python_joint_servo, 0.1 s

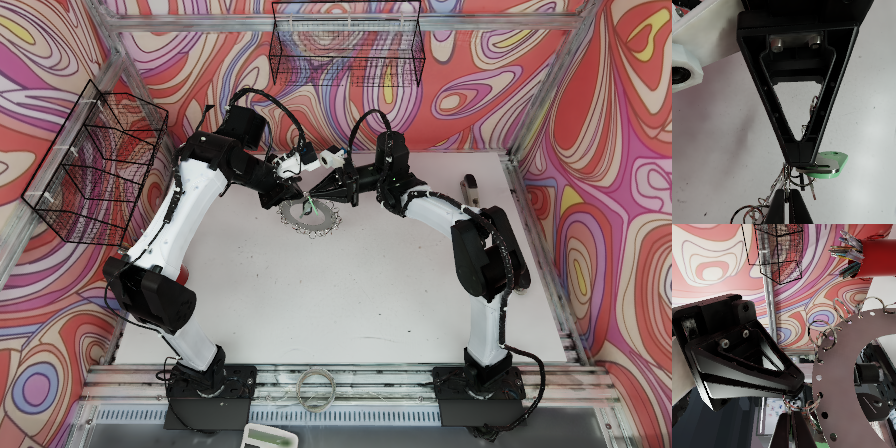R joints 28 114 83 31 -81 91, 333 60 298, -32 95 -1, -2 -2 -100, 2. L joints -20 95 107 -73 28 46, 327 100 301, 22 -58 -79, -95 -31 -4, 2. Camera -184 -1 937, 56 2 -83, 1 -100 -2
right.servo_j([0.489, 1.982, 1.453, 0.536, -1.414, 1.596])
right.gripper.move(0.002)
left.servo_j([-0.348, 1.664, 1.860, -1.273, 0.483, 0.803])
left.gripper.move(0.002)

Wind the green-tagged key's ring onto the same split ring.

right.servo_j([0.482, 1.968, 1.460, 0.513, -1.410, 1.591])
right.gripper.move(0.000)
left.servo_j([-0.336, 1.591, 1.745, -1.148, 0.525, 0.735])
left.gripper.move(0.000)
